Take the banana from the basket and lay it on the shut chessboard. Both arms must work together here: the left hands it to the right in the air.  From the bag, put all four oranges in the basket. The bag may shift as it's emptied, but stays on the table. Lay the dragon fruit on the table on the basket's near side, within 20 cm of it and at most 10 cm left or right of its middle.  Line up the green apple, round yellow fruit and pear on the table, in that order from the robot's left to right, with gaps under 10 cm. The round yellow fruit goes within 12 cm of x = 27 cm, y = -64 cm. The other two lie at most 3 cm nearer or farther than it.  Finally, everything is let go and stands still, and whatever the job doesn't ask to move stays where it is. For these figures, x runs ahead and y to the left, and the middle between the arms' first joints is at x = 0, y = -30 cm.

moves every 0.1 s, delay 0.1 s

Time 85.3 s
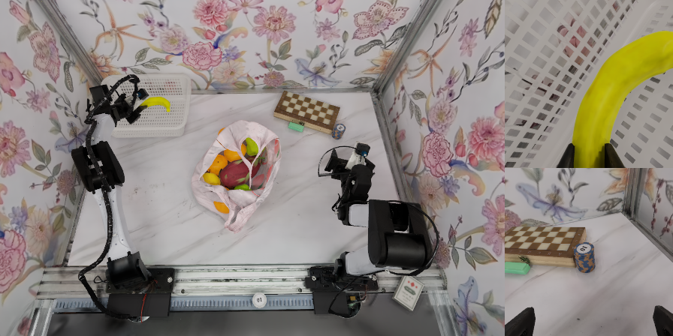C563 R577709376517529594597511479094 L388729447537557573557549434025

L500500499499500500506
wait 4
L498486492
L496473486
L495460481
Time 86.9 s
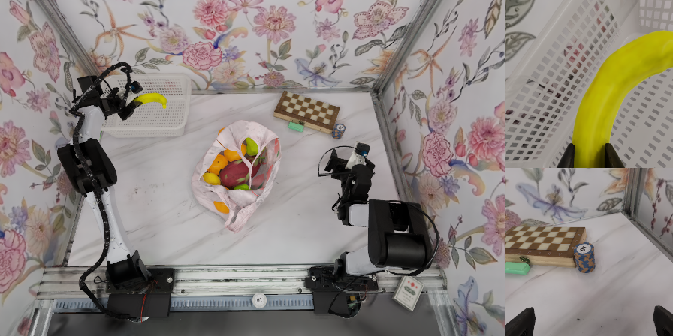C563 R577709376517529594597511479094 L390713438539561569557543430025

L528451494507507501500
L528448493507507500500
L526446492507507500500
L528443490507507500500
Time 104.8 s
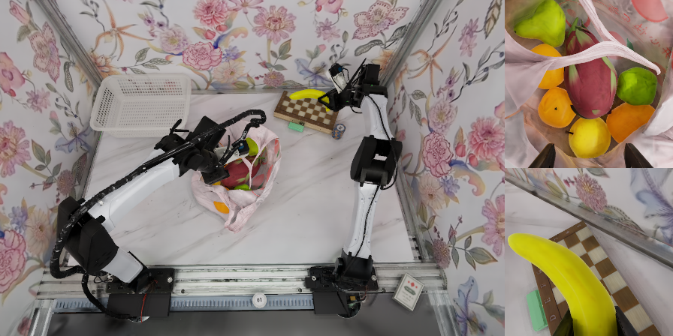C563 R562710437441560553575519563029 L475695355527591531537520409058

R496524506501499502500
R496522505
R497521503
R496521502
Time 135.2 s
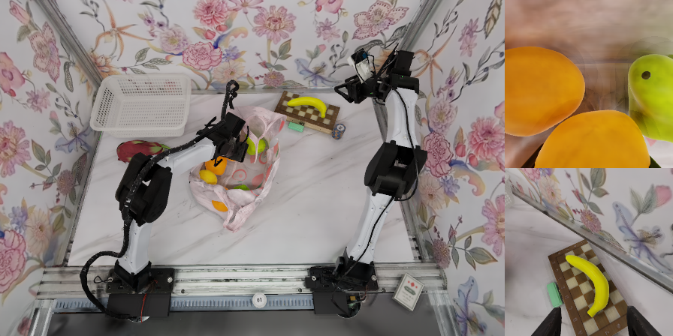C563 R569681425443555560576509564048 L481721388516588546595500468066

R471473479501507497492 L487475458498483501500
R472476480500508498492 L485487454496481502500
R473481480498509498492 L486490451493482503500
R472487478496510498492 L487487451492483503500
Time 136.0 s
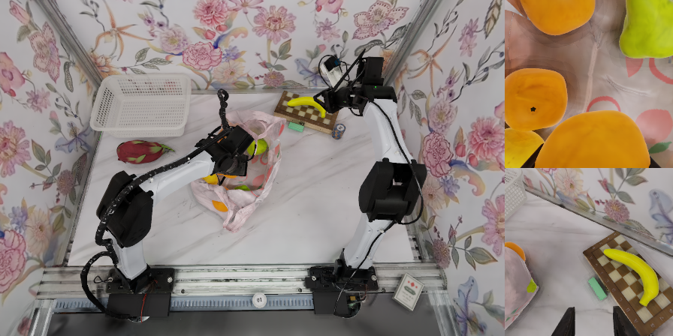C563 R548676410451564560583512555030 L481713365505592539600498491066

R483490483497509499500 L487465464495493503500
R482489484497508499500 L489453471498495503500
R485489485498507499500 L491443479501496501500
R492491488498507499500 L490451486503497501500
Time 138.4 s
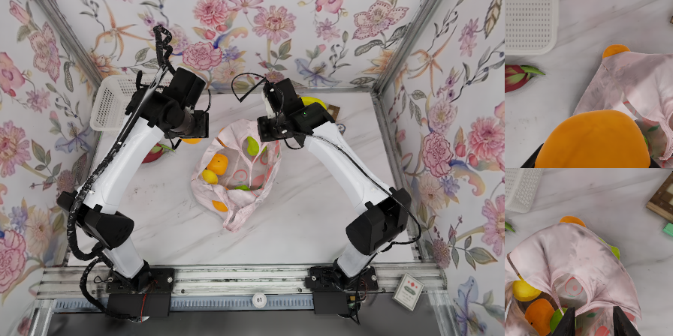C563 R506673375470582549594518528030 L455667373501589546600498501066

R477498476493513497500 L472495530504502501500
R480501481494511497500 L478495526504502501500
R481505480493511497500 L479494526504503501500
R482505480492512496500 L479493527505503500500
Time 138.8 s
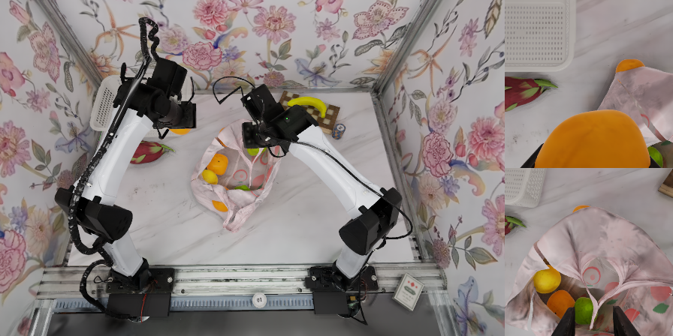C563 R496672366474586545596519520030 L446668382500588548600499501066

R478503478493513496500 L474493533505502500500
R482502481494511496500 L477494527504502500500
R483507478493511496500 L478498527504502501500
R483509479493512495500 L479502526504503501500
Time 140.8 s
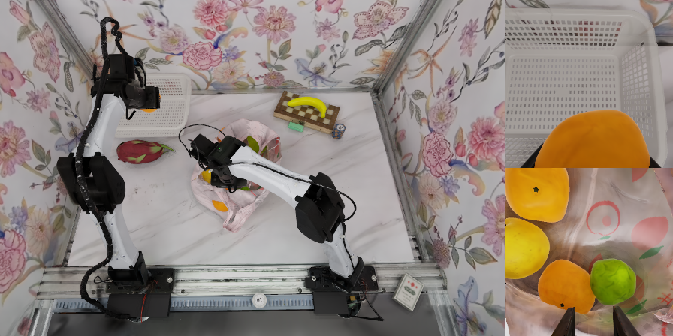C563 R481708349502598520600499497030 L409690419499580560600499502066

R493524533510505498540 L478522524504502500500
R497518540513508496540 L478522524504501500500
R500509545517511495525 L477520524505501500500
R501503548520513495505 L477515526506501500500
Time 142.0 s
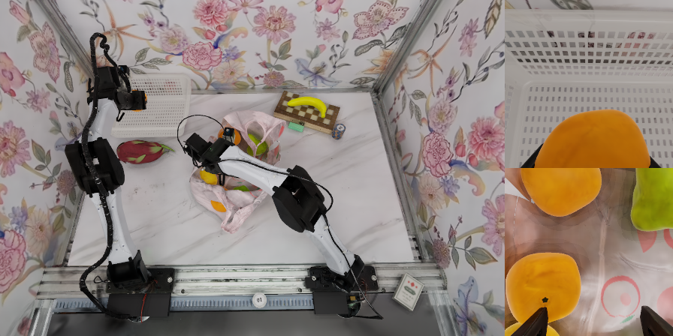C563 R476716370511588546598499478074 L386713438499575566600499503066

R505499507503502497500 L493511519504502500500
R504500505502502498500 L498510515503502500500
R503502501 L500507513503501500500
R502502499 L500506512504501500500
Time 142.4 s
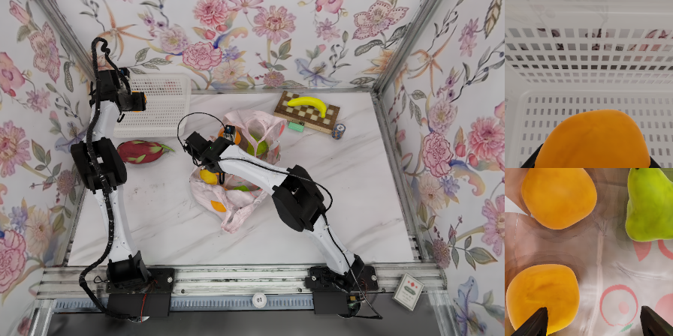C563 R477715373513586549597499476074 L384719442499574567600499503066

R501502498 L500507511503501500500
R501502498 L501505509
R500501498 L501505509
L501504508
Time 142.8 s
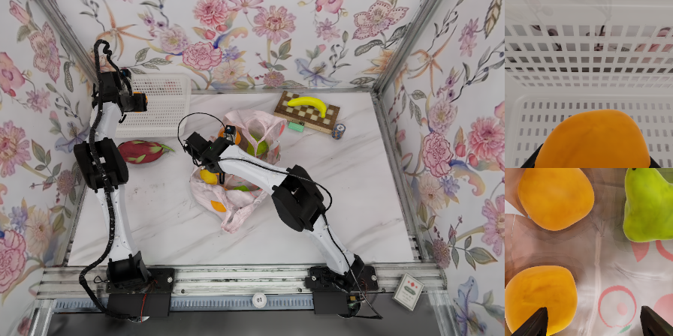C563 R478715372514586549597498475074 L384722444499574567600499503066

L501503508503501500500
L501504508503501500500
L502504508503501500500
L502503507
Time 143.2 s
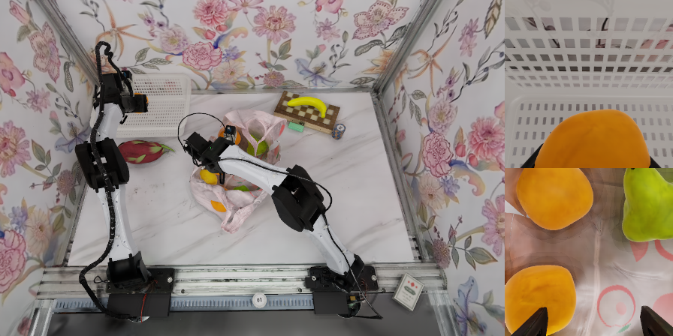C563 R478716372514586549597498475074 L384724445499574567600499503066

L502501506
L502499505502501500519
L502498505502501500519
L502498505502501500512
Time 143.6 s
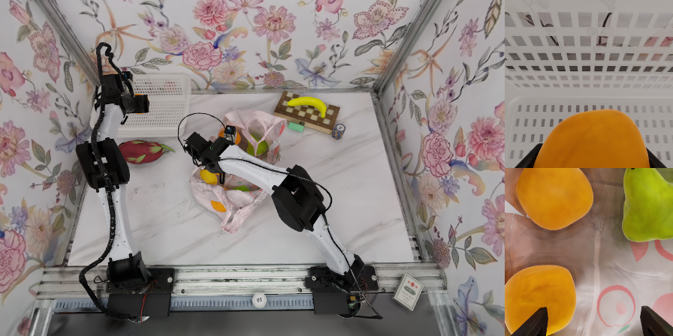C563 R478716372514586549597498475074 L384725445499574568600499503084

L502498504
L502499504
L502500502
L502501501
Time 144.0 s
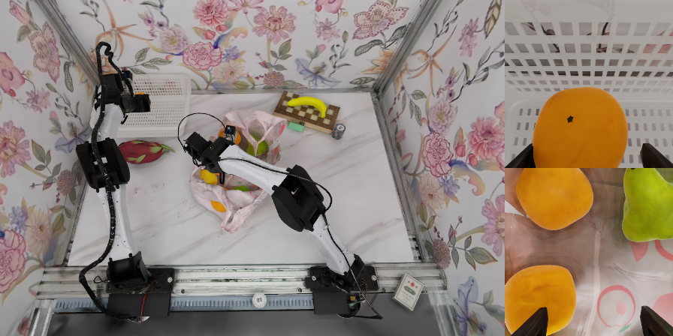C563 R478716372514586549597498475074 L384724446499573569600500502084

hold
hold
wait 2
R506503505502504499520 L500487494
R512505510504509498520 L500473489
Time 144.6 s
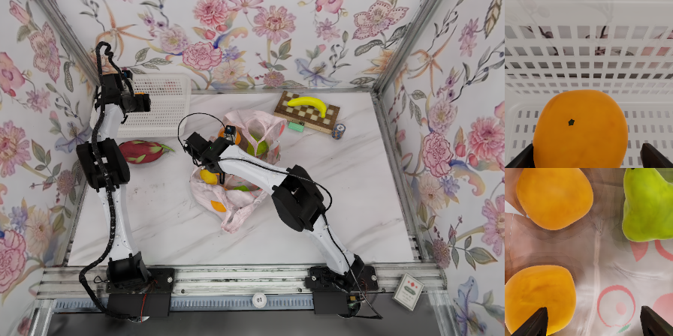C563 R478716372514586549597498475084 L384724446499572569600499502084

R515506513506512497510 L501464485
R520506517508515495500 L502450479
R523504519509516495500 L501436476
R525505519509516494500 L500433477
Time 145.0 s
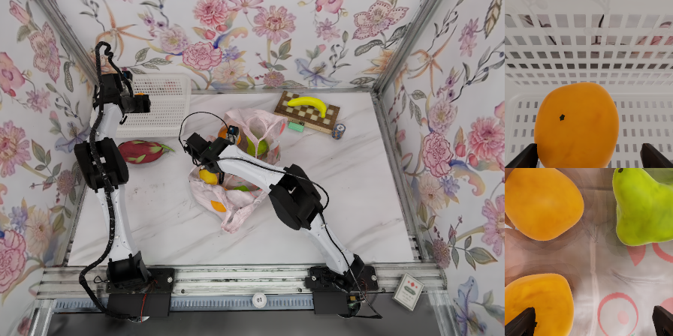C563 R479718375519584551594499466093 L385722443500574567600499502084

R528507518508516493500 L499435474
R530508518508516492500 L498443470
R528508516507514492500 L497454467
R527504515508512493500 L496455465
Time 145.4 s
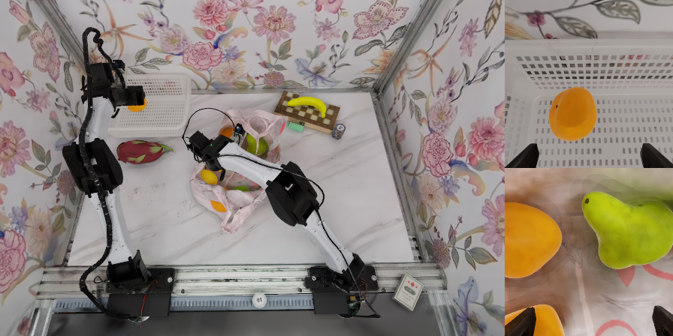C563 R486721381532579553587498450093 L386703438500571570600499501084

R525501516509509494500 L495453464
R524499516509507495500 L496453464
R528502519509504494500 L497463472
R530503520508501494500 L498475479
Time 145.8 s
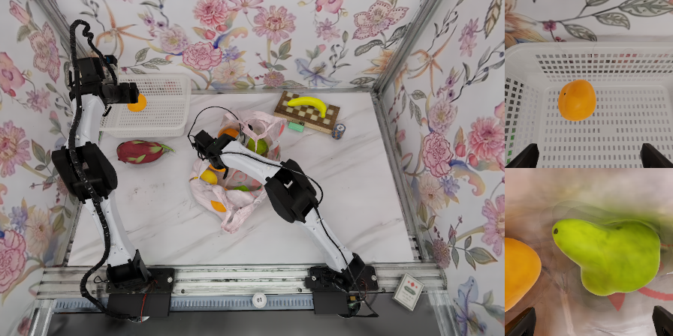C563 R492723385538575554583498444093 L385692431500571570600500501084

R524498517507499495500 L498488484
R520490517507496496500 L498494486497499499500
R520490515506495495500 L498493486
R522490514506495495500 L497492487
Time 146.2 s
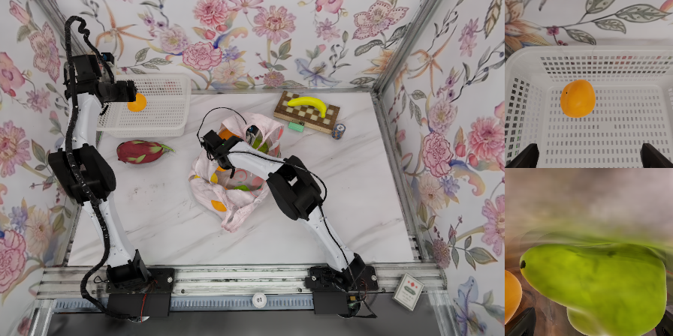C563 R496726389538571559584500446093 L385691430500572570600499501084

R521490514505495495500 L497491489
R517489511504497496500 L498487493
R513489509504498497500 L499488497
R512490508503499497500 L501495499
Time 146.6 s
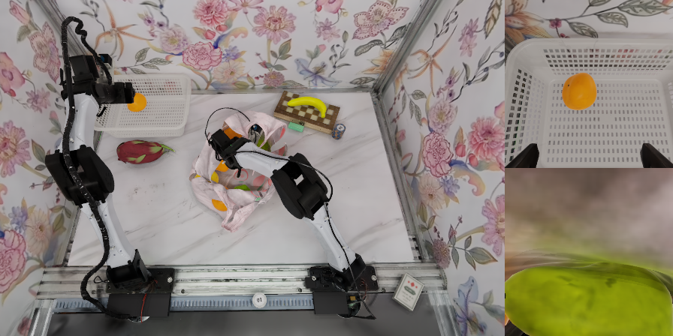C563 R500727392538570561586499449093 L384688427499572569600499502084

R512490507503499497500 L501502501
R513491508503499497500 L500505501
R513492508503499498500 L500505501
R512491506503499498500 L500505501
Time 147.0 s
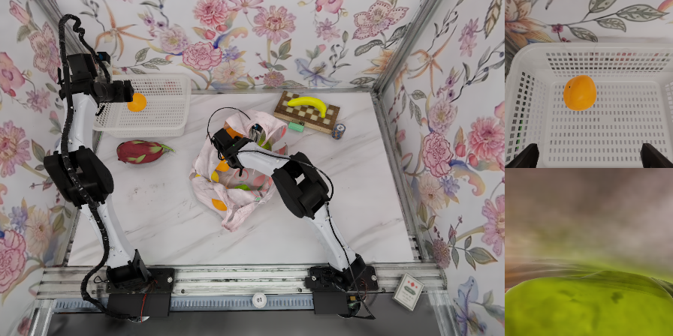C563 R501728394537569563587499450093 L385688427499572569600499502084

R512490504502500498500 L501505501
R511490502 L500504501
R510490501502501498495 L500504501
R510490501502501498495 L500504501
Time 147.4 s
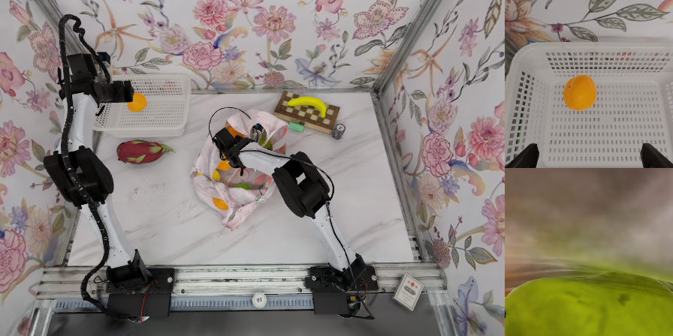C563 R502729395537568563587499451092 L385688427499572569600499502084

R509489501502501498492 L500504501
R508489501502501498492 L500504501
R506490502502501499492 L500503501
R503491501502500499492 L500503501
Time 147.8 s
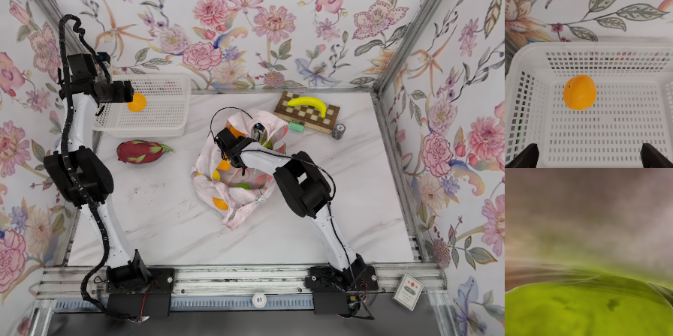C563 R504728395538568563587497450080 L385688427499572569600499502084

R499492500502500500492 L500503501
R497494500501500500492 L500503501
R497497500501500501492 L500503501
R497498500500499501492 L500503501
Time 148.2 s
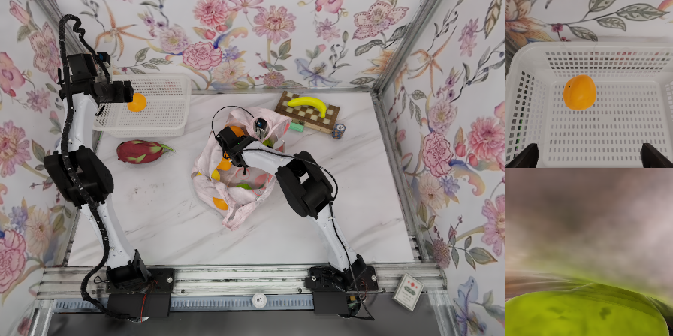C563 R505727395539567563586497450069 L385688427499572569600499502084

R497498501501500501492 L500503501
R497498501501500501492 L500503501
R497498501501500501492 L500503501
R498499502501500501495 L500502501
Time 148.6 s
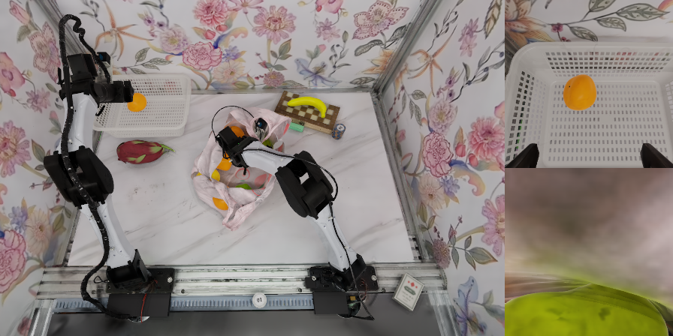C563 R505726395539567563586497450065 L385688427499572569600499502084

R499498502501500501495 L500502501
R499498502501500501506
R498499501
R498499501
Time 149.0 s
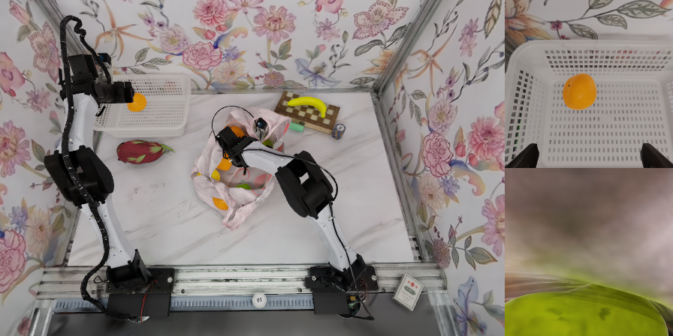C563 R505726395539567563586497450065 L384689427500573569600499502084

R499499501
hold
hold
hold
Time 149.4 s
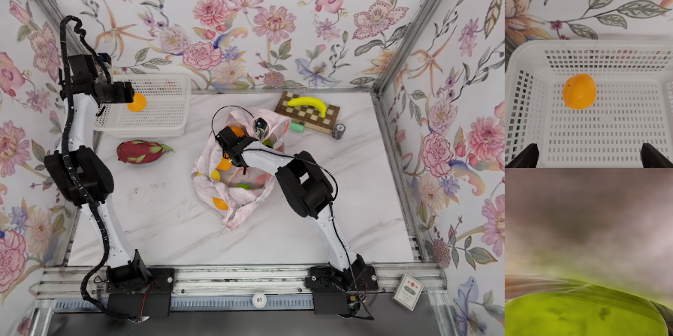C563 R505726395539567564586498450065 L384689427500573569600499502084

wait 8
R494488494498500500500
R488476487497500501500
R488475488497500501500
R477480482494499504500
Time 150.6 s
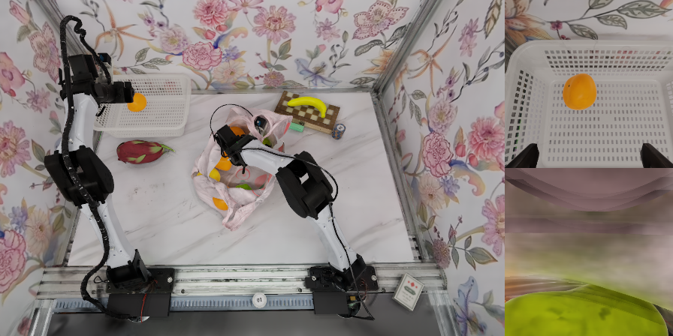C563 R502721394538567564587498450065 L384689427500573569600499502084

R471490477490498505500
R464497472487497506500
R470507474487498504500
R473516473485494501500
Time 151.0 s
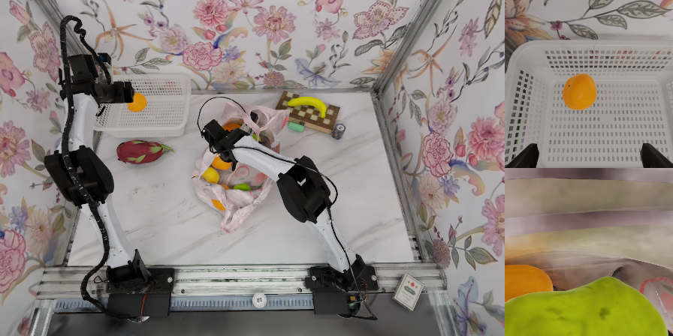C563 R491710390530571563588505453065 L384689427500573569600499502084

R476525474483491499500
R475528472481487498500 L510498493499500500495
R471525471481485499500 L519496485498500500495
R473521465481483499500 L526495478496500500492
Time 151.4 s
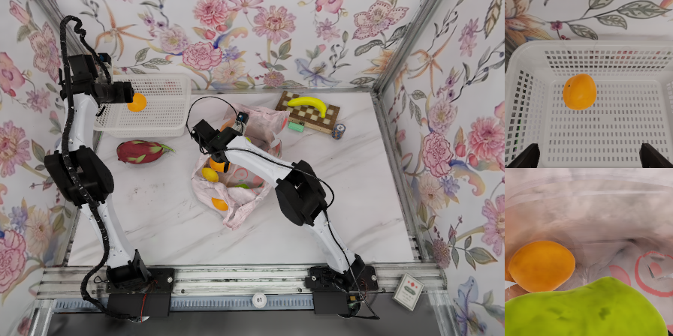C563 R484709384523578559592504460065 L385691426500574568600498502080

R478519461480481499500 L532486473497500501492
R487518456479482498500 L533476472499500501492
R495511453480482499500 L531475469499499501492
R499501452481483501500 L527479469498499501492
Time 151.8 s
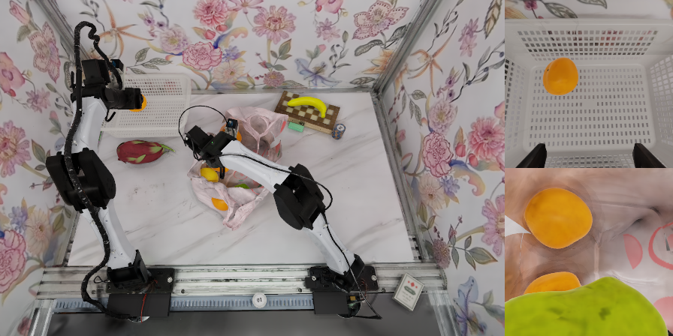C563 R479712374515586550597498475065 L396690420502576565600498499069

R499496453482483502500 L526485469496498501492
R497487457484485502500 L525491469495498500492
R497482458486487501500 L524493469494498500492
R498485463488489499500 L518493471495498500492
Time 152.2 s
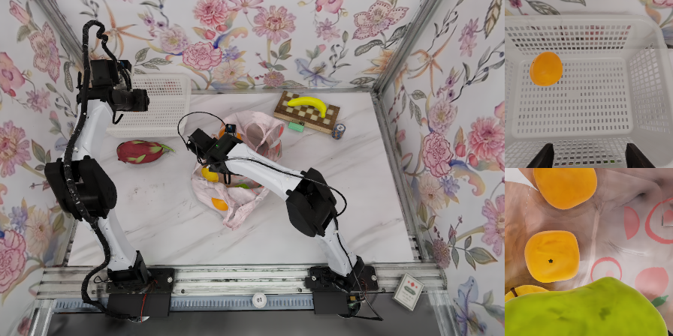C563 R479706364506590543599499487065 L404687415503577564600498498058

R498478471491492500500 L515492473495498501492
R497470479495495502500 L514492473496498501492
R497462483498497503500 L516492473495498501492
R498469485498498502500 L513493476496498501492
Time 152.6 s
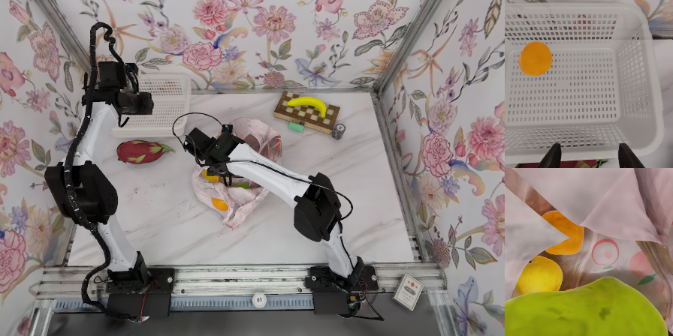C563 R478695358502592540600501493065 L411686409504579561600497498045

R497468485499498504500 L512493476496498501492
R497468486499499505500 L512494475496498501492
R497464487500499506500 L514494473495498501492
R496470489500499506500 L512493476496498501494
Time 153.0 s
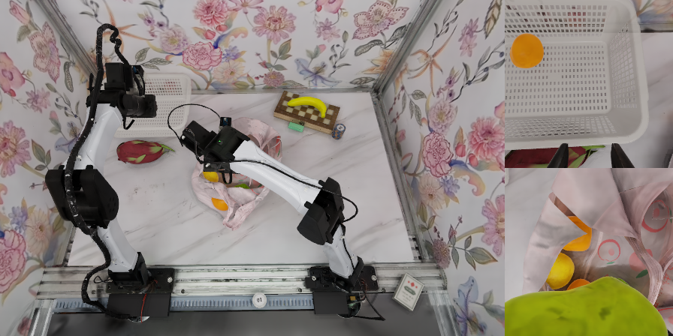C563 R477683356496590543600506495065 L416686406504581559600497498033

R501468488500501506500 L513493474496498501500
R505468488501503506500 L514493472495498502500
R506468489501503506500 L514494471495498502500
R517478490501507503500 L519493468495498501500
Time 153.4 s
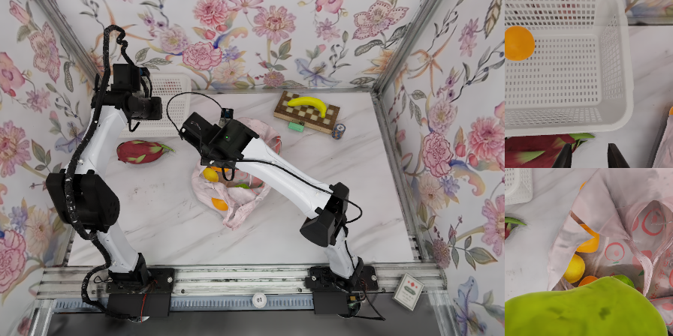C563 R477672354490588547599515494065 L422684402504582557600496498031

R527488493501510500500 L521493465494498501500
R536499495500513497500 L523493463494498501500
R540507497499514496500 L524492463494498502500
R539510500500515496500 L522494462493498502500
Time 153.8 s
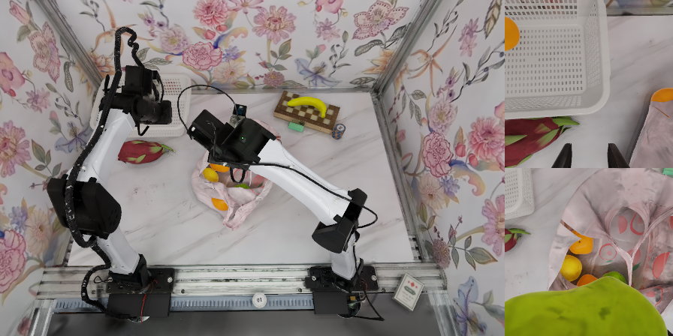C563 R486666351493586550598516485065 L431682396506584555600495496031

R540510502500516496500 L521495462493497502500
R539507503501516497500 L520495461492497502500
R538506503501516497500 L519494461493497502500
R539506503501516497500 L519493461493497502500
